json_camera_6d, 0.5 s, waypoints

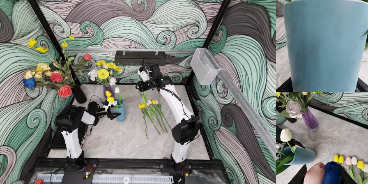R 13 -40 797, -55 6 83, 79 -27 54, 51. L -147 130 892, 98 -14 15, 21 72 -66, 87. Camera 886, 0 -66 -75
{"right": {"position": [0.013, -0.040, 0.797], "rotation": [-0.262, -0.960, -0.098, 0.795, -0.272, 0.542], "gripper": 0.051}, "left": {"position": [-0.147, 0.130, 0.892], "rotation": [0.012, -0.675, -0.738, 0.206, 0.724, -0.659], "gripper": 0.087}}

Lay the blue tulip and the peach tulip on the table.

{"right": {"position": [0.062, 0.104, 0.932], "rotation": [-0.323, -0.876, 0.359, 0.938, -0.245, 0.246], "gripper": 0.040}, "left": {"position": [-0.147, 0.129, 0.892], "rotation": [0.012, -0.675, -0.738, 0.208, 0.723, -0.658], "gripper": 0.070}}
